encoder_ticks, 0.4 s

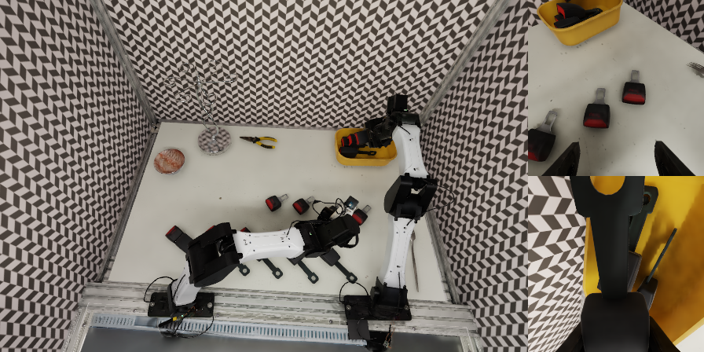R joints -7 142 143 -62 -13 71, 588 -342 129, 49 16 -86, -83 -22 -51, 49. L joints -73 115 86 -12 -27 -20, 238 -194 139, 63 -51 -59, -63 -77 -1, 64. Camera -117 49 971, 53 0 -85, 1 -100 0
1966,3665,3674,1346,1901,2851,49,1220,3357,3028,1915,1744,1819,64

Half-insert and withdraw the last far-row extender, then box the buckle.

1965,3708,3649,1353,1908,2853,34,1220,3357,3028,1915,1744,1819,64
